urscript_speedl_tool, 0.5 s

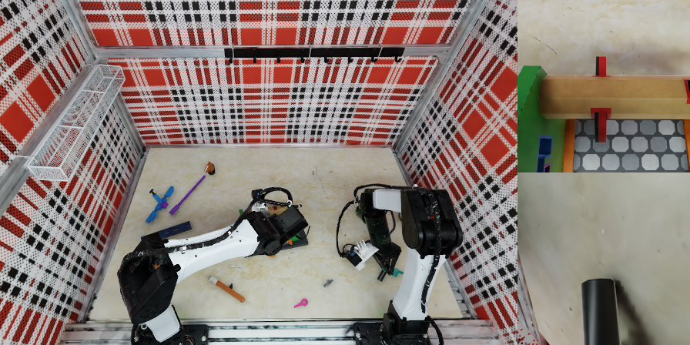R 409 860 309, 29 72 -63, -12 68 73, 15. L 2 735 401, -13 73 67, 98 -2 22, 20. Camera 886, 0 77 64, 100 0 0

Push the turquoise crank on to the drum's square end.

speedl(in_tool([0.006, -0.045, -0.052, -0.04, 0.07, 0.04]), a=5) # right
rq_move(255) # right
speedl(in_tool([0.015, 0.026, -0.044, -0.32, -0.14, -0.23]), a=5) # left
rq_move(135) # left
